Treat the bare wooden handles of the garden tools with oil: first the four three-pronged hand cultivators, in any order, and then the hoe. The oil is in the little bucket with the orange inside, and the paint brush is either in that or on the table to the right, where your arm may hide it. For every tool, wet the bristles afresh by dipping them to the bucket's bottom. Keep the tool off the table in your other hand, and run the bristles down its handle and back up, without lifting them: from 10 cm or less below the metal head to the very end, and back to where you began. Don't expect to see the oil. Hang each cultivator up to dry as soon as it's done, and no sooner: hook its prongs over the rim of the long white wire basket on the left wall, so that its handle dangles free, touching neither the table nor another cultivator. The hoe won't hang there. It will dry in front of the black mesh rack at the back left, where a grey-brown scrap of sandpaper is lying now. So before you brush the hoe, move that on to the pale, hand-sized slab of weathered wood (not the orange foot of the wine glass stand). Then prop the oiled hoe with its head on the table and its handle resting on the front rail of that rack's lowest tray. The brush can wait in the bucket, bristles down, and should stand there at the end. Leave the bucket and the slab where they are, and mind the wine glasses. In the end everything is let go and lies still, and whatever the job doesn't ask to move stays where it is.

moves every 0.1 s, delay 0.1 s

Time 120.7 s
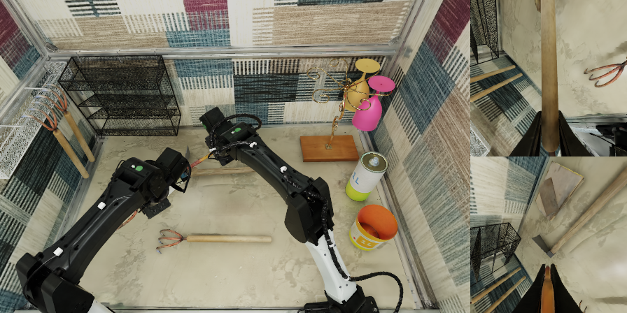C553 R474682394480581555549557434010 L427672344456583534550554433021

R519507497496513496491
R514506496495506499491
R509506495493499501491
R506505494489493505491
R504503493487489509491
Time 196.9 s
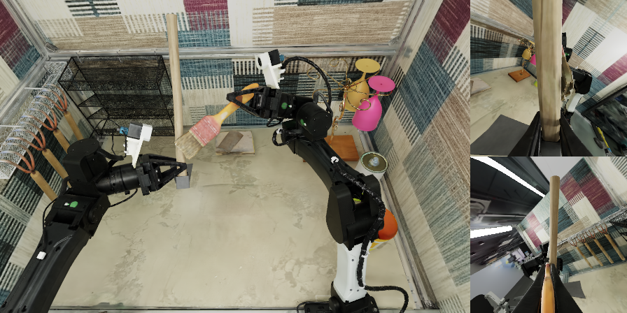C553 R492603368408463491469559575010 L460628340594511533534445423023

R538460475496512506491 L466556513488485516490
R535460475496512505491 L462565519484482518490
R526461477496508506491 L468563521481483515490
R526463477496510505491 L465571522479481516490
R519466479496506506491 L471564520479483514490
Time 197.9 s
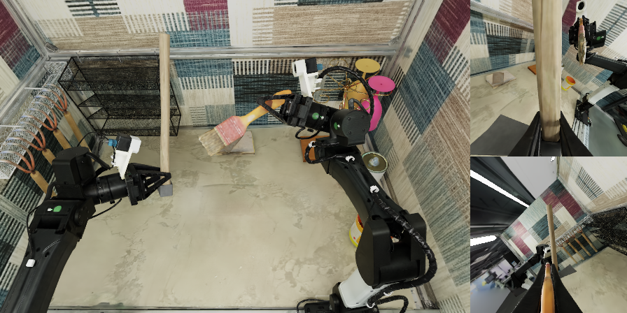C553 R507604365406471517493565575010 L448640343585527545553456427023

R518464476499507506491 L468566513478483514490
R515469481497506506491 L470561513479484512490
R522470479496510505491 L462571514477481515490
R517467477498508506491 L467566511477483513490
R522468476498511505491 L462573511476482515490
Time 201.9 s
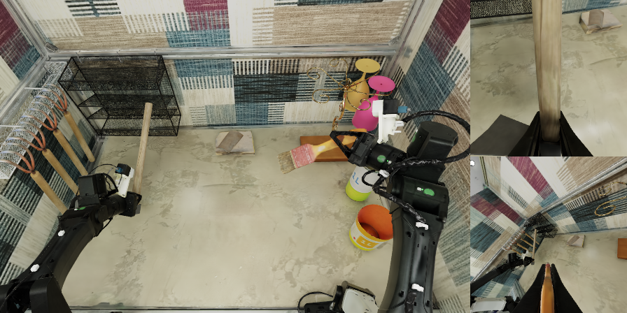C553 R548625357434515574564564543010 L407697360517575564598497478023

R514489483502511493491 L454560479480482516490
R520495483501514489491 L451563478479481517490
R517490484502513491491 L455558477480482515490
R507485485502509494491 L460552474480484513490
R510484483501510492491 L465543472481486512490
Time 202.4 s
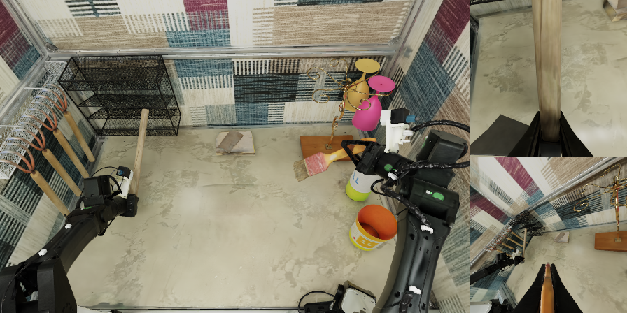C553 R556632356444526579574558533010 L402705362506578563599504485023

R520485481499514488491 L467540473482486511490
R530489479496517484491 L469541472481487510490
R532495479492518483491 L470542470481487509490
R531499479490518483491 L472541469480488508490
R531502478489518482491 L472540469481488508490
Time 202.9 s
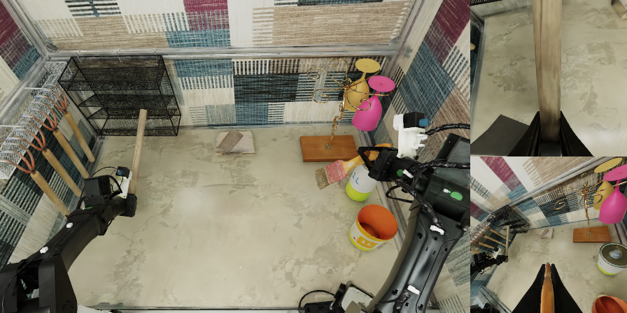C553 R568634351463543583589543517010 L400705363504577564599506487023

R532501478490519482491 L472541469481488508490
R533500478491520481491 L472540469481488508490
R533498479492520481491 L474537470482489508490
R532495481494519483491 L480527475485491507490
R527490485497518486491 L486515481489493507490
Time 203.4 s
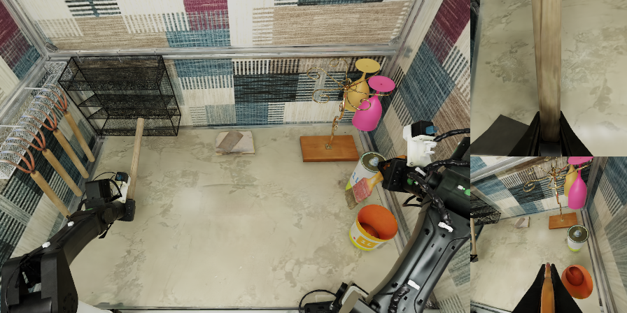C553 R579641345485562577597525499010 L397712359499582557599508491023

R524487487499517488491 L490508487492495506490
R520484489500516489491 L492505491495496504490
R518482490502515490491 L495503494496498503490
R516480492504514491491 L498501497
R514479493505514492491
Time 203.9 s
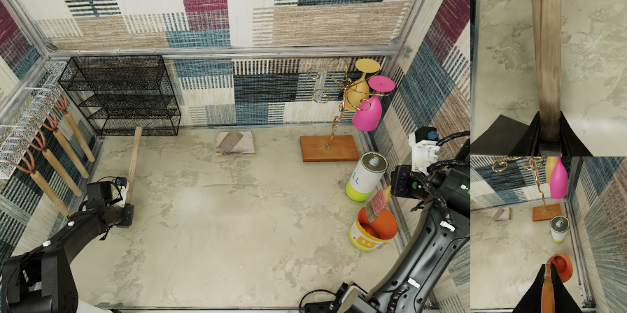C553 R587646341501572570599509489010 L394715355492586550599512495023

R511478494506513494491
R511477494506513495491 L501498503
R511477494507513495491 L501498503
R511477494507513494491 L501498503
R509476496508512495491 L501498503
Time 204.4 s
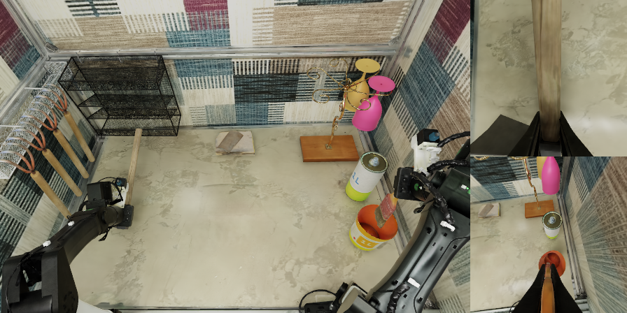C553 R590647340507574567599503486010 L393715355491587549599513495023

R506476497509511496491 L501498503
R504475498509511497491 L500498503
R503474498510510498491 L500497503
R503474499510510498491 L500497503
R502474499510510499491 L500497502
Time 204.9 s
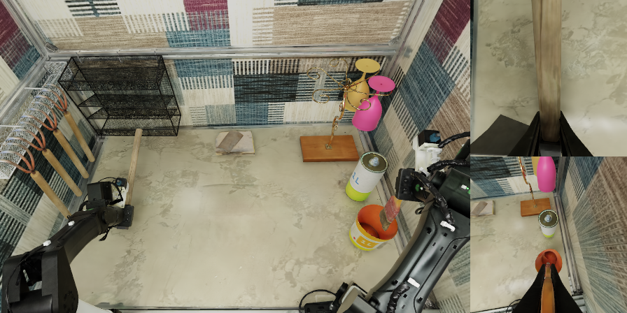C553 R591647339511575565599500484010 L393715355491587549599513495023

R502474499510509499491 L499498502
R501478500509508500491
R501486501507507502491
R501496502503506504491
R502501502501504504491
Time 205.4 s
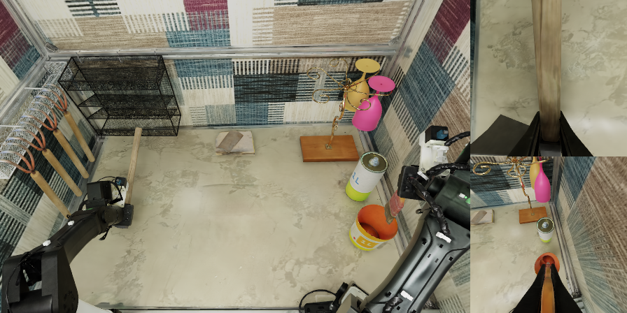C553 R592640338518569571597498477010 L393715355491586550599513495023

R501502501500502503491
R501502501
R500503501
R500502501
R500502501
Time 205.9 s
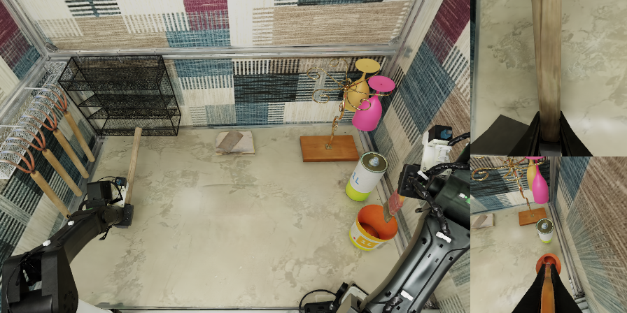C553 R592640338518569570597500475010 L393715355491586550599513495023

hold
hold
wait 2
R499506501 L500501505
R500512502 L500501511500499500490
R503523504501501498491 L500503525
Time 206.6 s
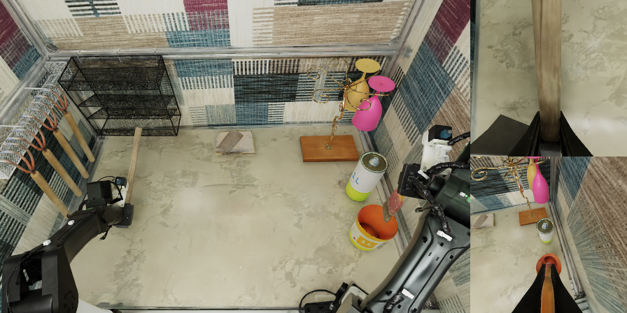C553 R592642339517569570597501475010 L393715357491587549599513495023

R504529505502501496491 L501504535
R503530506503502493491 L502506539500498500490
R504527507504503491491 L502507537500497499490
R503526507504503491491 L501507526501496499490
R504527505504504491491 L500508515500496499490
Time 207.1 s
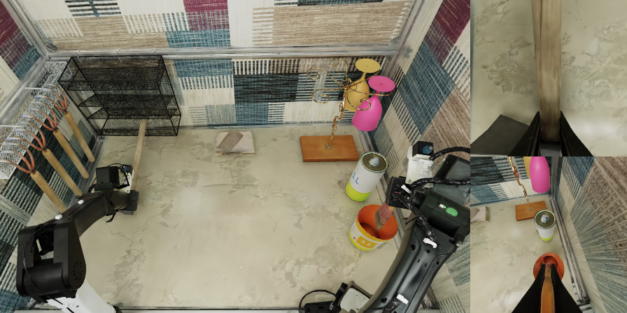C553 R591656340518570569597499476010 L394717370491587549599513494023

R503527505503505491491 L500507505500497500490
R502528504502506490491 L501506502
R500528504502506490491 L502505500
R499528504502506489491 L503505499
R498527503502506490491 L503504499499498498520
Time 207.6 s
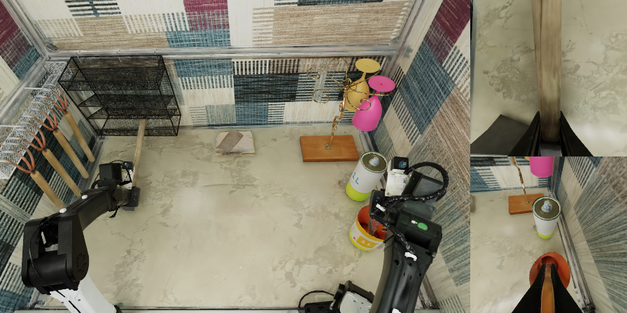C553 R587673341524569568597490477010 L393718373489586550599515496023

R497526503502505490491 L503504498499498498520
R499522503503505492491 L503503497499498498517
R500520503503505493491 L504505491497499498500
R502514502503505494491 L505495481496499498500
R501511502502504495491 L507482473496500498500
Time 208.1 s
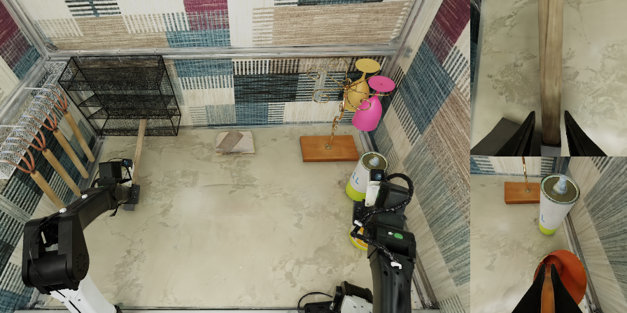C553 R583686341527569567596483479009 L393717375489584552599515498041

R503504501502504496491 L507482473495500499500
R504500501502504496491 L508475469495500499500
R505499500502503497491 L509478465493500498500
R504500499502503497491 L508475461491500498500
R504500499502503498491 L506482467492499498500
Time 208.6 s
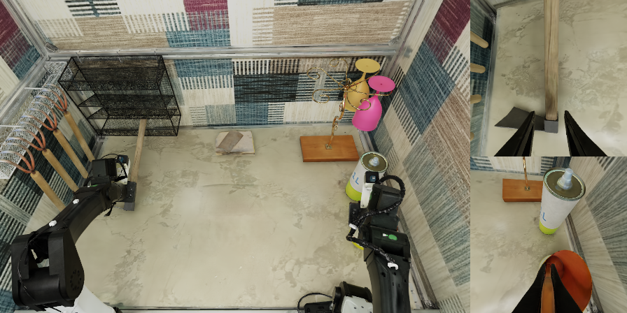C553 R582687342528569567596481479009 L395704371489583555599515498041

R504500499501503498491 L505477473492499498500
R504499499502503498491 L505474476492499498500
R504499499502503498491 L505477477492500498500
R503499499501502498540 L505482478493500499500
R502499500501502499540 L504491479493500499500
